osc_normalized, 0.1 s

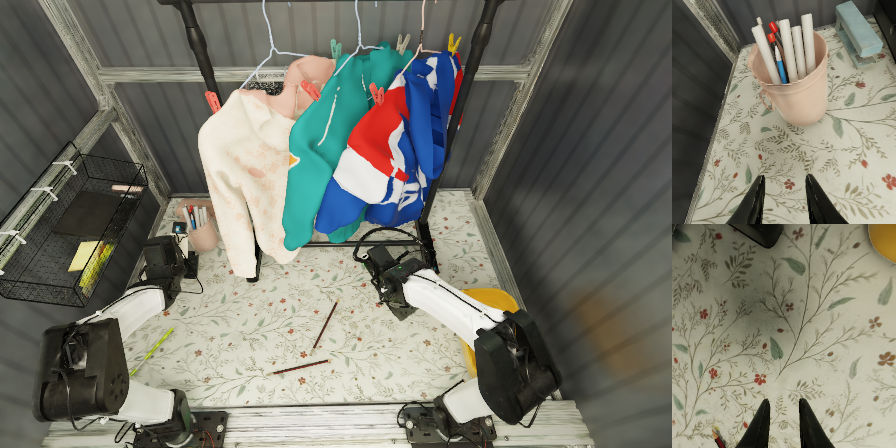R 269 -218 90, 31 -21 -93, -83 -54 -16, 21. L 408 375 120, 79 22 -58, 7 -96 -28, 27. Camera -125 -58 889, 64 0 -77, -2 -100 -1

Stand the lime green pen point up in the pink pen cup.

[0.004, -0.083, 0.006, 0.014, -0.020, -0.061, 0.52, -0.034, 0.002, -0.016, 0.007, 0.060, -0.016, 0.39]
